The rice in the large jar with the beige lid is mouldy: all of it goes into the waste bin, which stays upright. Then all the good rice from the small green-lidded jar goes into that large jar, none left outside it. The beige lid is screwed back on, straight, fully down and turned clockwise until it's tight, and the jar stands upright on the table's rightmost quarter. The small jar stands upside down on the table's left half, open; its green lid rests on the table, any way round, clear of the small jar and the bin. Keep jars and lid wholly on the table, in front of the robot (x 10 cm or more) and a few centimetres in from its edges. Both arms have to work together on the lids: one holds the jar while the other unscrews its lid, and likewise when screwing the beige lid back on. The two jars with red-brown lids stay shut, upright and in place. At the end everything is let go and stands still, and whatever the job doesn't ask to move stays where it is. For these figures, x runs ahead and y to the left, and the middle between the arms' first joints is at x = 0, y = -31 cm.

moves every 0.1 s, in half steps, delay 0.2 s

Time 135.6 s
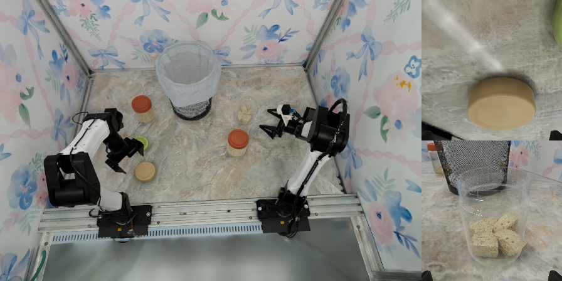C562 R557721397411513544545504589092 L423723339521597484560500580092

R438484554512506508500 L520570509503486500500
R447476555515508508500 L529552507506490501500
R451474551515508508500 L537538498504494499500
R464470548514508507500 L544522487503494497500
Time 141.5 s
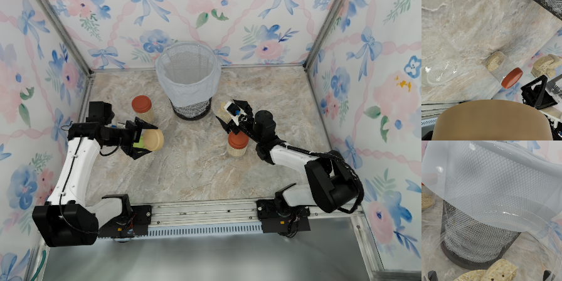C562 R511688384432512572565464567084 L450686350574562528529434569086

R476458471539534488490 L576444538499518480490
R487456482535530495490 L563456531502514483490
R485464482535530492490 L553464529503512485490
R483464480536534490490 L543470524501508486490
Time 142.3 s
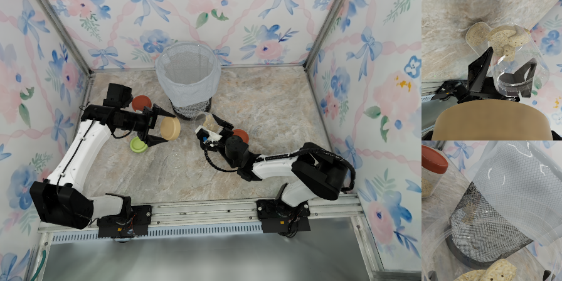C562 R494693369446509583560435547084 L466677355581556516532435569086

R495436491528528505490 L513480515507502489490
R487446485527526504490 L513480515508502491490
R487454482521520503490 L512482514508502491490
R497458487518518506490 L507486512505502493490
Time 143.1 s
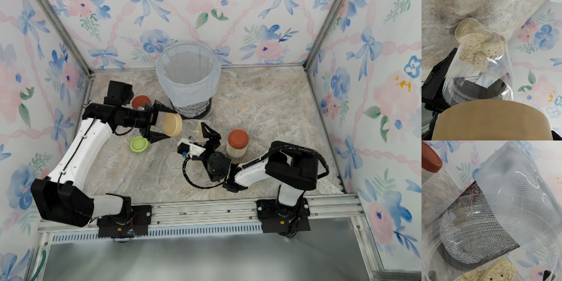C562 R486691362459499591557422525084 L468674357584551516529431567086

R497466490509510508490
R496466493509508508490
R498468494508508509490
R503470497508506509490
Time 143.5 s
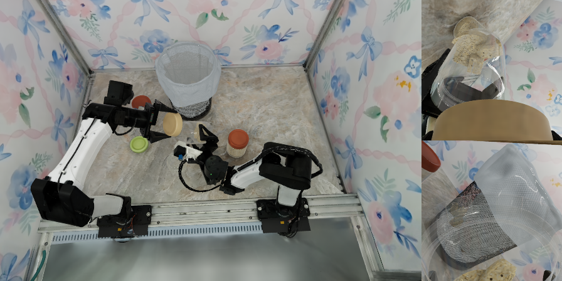C562 R484691360462497593556419520084 L468674357585551516529431566086

R504470499506506510490
R506470501505504509490
R503470500503502510490
R503470500503502510490
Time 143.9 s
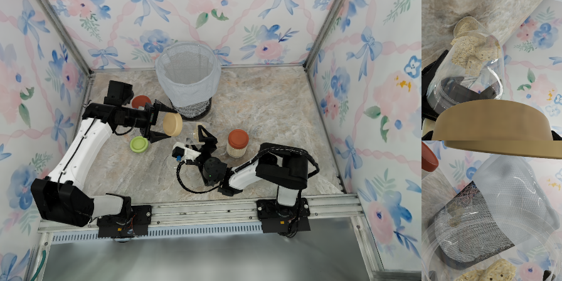C562 R484691360464496593556419518084 L468674357585551516529431566086

R503470500503502510490
R503472500503502510490
R502476499504500507490
R502480499502500506490
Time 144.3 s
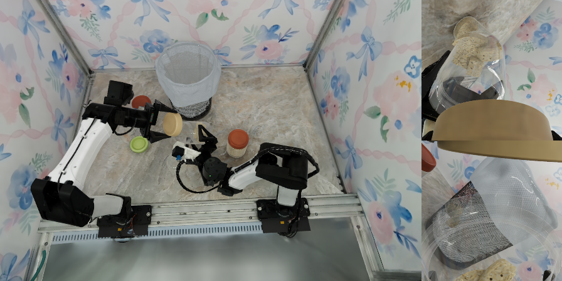C562 R484690360465495594556419517084 L468674357585551516529431566086

R502486499
R502488499
R500494500
hold
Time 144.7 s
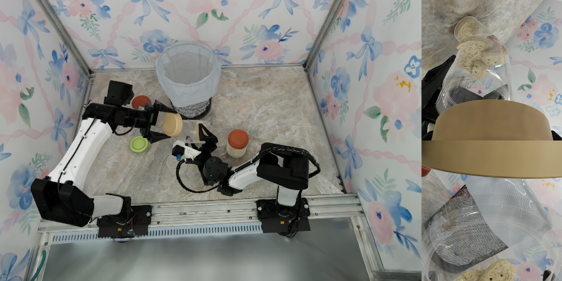C562 R484688360465493594559421516084 L468674357585551516529431566086

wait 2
L505504496
L509508492
L520516483500502500490
L529524476498504501490
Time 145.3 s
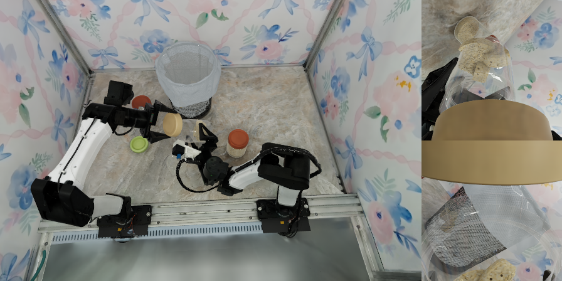C562 R484687360466493594559421516084 L468674357585551516529431566086

L527522480
L522518489
L515514503
L514514507
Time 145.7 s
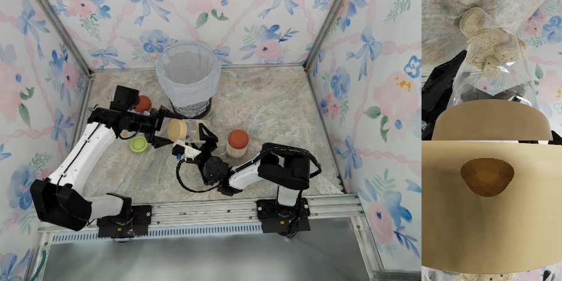C562 R484687360466493594559421516084 L472677353585551511532432566086

L518518516502494499490
L523524518499494498490
L528532518492490496490
L533536517486488496490
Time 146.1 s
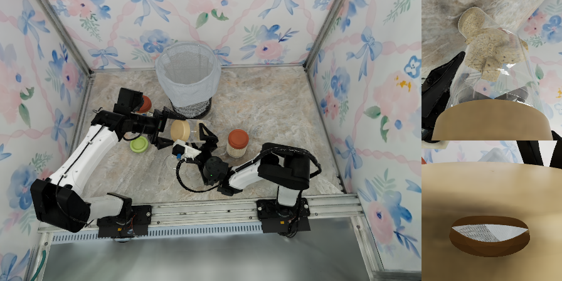C562 R485687360467493594559421515084 L474679353585551513531431565086

L526528515486488496490
L520522512485488494490
L517524511482486494490
R496500498 L515524508487490497490
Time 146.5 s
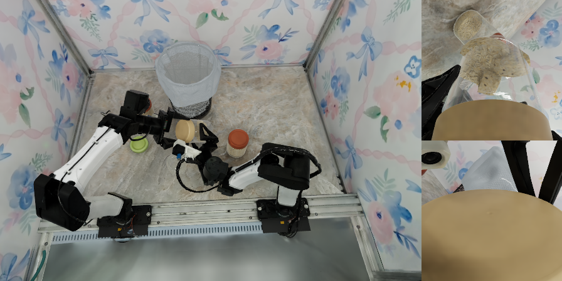C562 R485687360467493594560421515084 L478682355586549514528432568086

R492500496 L512522505494496502490
R489498493503492500490 L511522504509508511490
R489498493503492500490 L510522502521518516490
R489498493501492502490 L508522504531528521490
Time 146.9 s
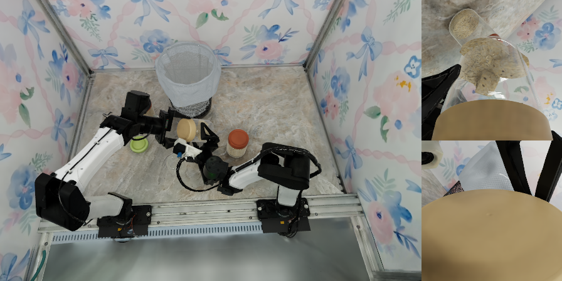C562 R486687361469493595560421514084 L479682356587547516524433571086

R489498493501492502490 L507520502539534525490
R488498492501492502490 L506520501543536527490
R488498492503492500490 L504520499544536528490
R489498493502494499490 L502518499544536528490
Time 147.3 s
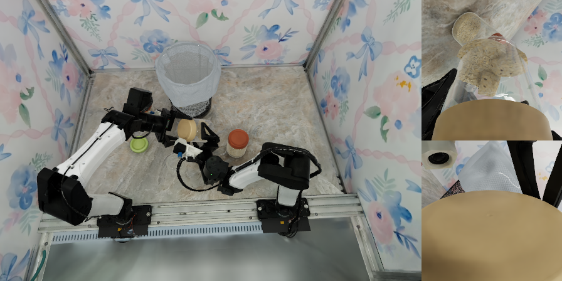C562 R486687361469493595560421514084 L479682357585551511536427558086

R489500493502494499490 L500520497544538528490
R489502493500494497490 L499520498544538528490
R491504495 L497520497544538528490
R492504494 L497518497544538528490
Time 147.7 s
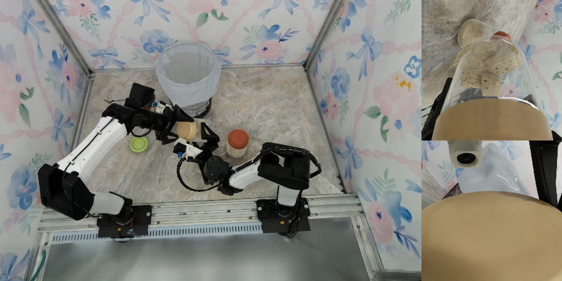C562 R486687361468492595561422514084 L479681356581557509552421534086

R493504495 L497516497544538528490
R496504495 L496516498544538528490
R497504497 L496514498544538528490
R499504498 L497514500544540528490
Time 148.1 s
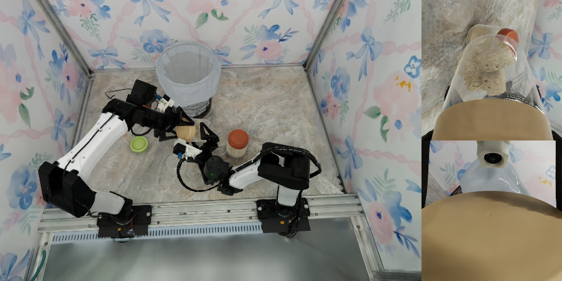C562 R485687360467492594561422515084 L479681355576564508564423507086

R500504500 L497514500544540528490
R501506502 L498514501544540528490
R503506500 L497514503546540527490
R504506502 L498514504546540527490
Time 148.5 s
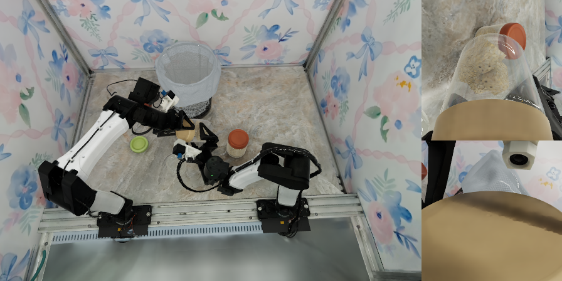C562 R484686360465492594561423516084 L478681355571570509570432481086

R504506502 L499514506546540527490
R504506502 L499514506544538528490
R504504505 L499512506546540527490
R504506505 L501514507549542527490
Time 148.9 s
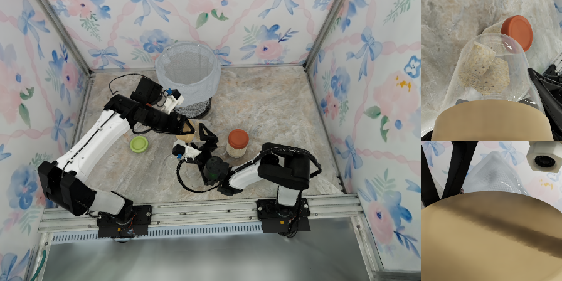C562 R484686360465492593561423516084 L478681354566574511571442460086

R502508506 L499516508549544527490
R501508504 L498516507549542527490
R501508504 L498516507547542526490
R499508506 L498516507546540527490
